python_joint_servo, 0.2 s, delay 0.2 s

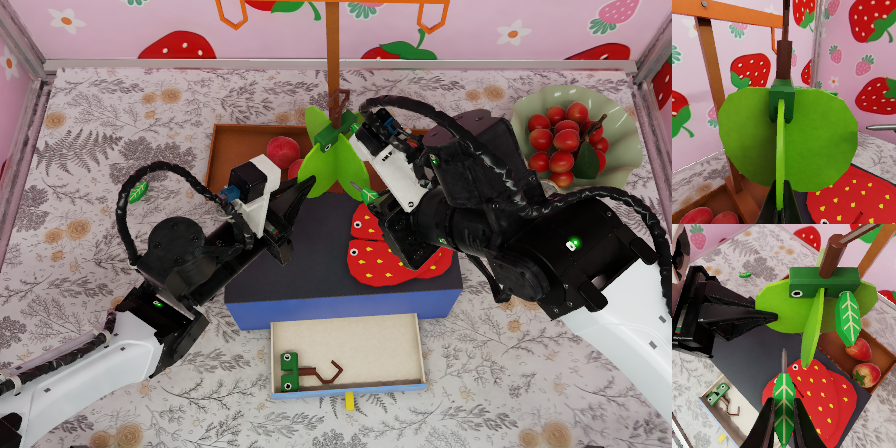R joints 38 82 88 -51 -5 -5, 295 -52 307, 50 51 -70, 71 -70 0, 15. L joints -33 84 37 48 12 0, 351 40 254, 71 -70 2, -70 -71 0, 3. Camera 5 -6 867, 43 1 -90, 0 -100 -1
right.servo_j([0.671, 1.428, 1.541, -0.897, -0.090, -0.092])
right.gripper.move(0.015)
left.servo_j([-0.572, 1.469, 0.643, 0.837, 0.214, 0.002])
left.gripper.move(0.003)

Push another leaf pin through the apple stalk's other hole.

right.servo_j([0.664, 1.475, 1.599, -0.861, -0.092, -0.103])
right.gripper.move(0.000)
left.gripper.move(0.000)
